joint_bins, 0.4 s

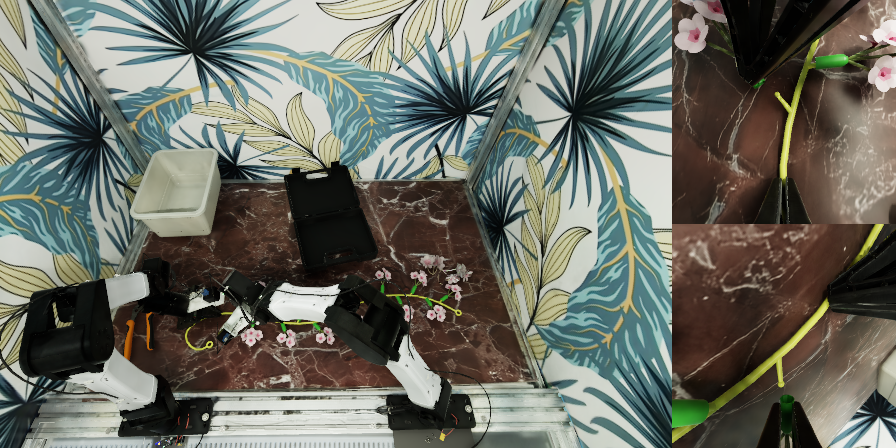R joints 62 124 86 -17 11 -87, 271 154 31, 41 40 -82, 44 70 56, 9. L joints 11 95 41 -38 42 97, 246 240 14, 9 -66 -75, -99 -10 -2, 5. Camera -99 -74 880, 60 -2 -80, -2 -100 1

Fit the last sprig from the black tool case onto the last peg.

132 133 142 111 135 129 7 128 129 129 127 128 128 0
